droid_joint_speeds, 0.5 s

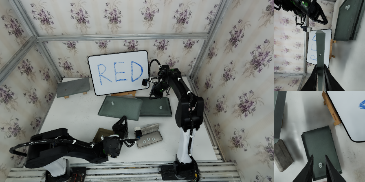R joints 6 118 107 -70 -27 -65, 414 -173 154, 11 49 -87, 97 -25 -2, 25. L joints -75 96 32 62 -60 81, 239 -10 179, 97 -25 -2, -4 -10 -99, 12. Camera -146 -66 863, 65 -2 -76, -2 -100 0

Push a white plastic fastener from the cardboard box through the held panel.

[0.00, 0.00, 0.00, 0.00, 0.00, 0.00, 0.72, -0.02, 0.16, -0.05, 0.19, 0.00, 0.12, 1.00]
